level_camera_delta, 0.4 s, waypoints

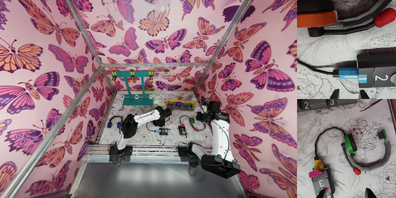R 416 655 319, 11 91 41, 96 0 -27, 43. L 74 780 304, -2 100 -2, 99 1 -12, 23. Camera 872, -2 78 63, 100 2 0

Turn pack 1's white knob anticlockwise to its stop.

R500500500500500500501 L446489533503510497501
